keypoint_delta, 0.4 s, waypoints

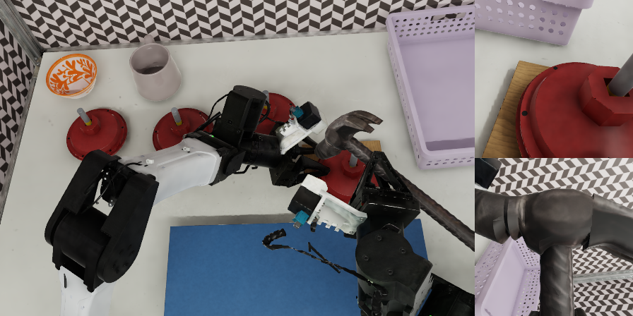R 132 596 293, 10 10 99, 20 -98 8, 19. L 73 785 403, 88 47 3, 15 -21 -97, 50. Camera 847, -8 88 47, 100 10 0

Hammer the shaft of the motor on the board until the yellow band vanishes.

R487501488473562472467603483 L499510496498506496493512504
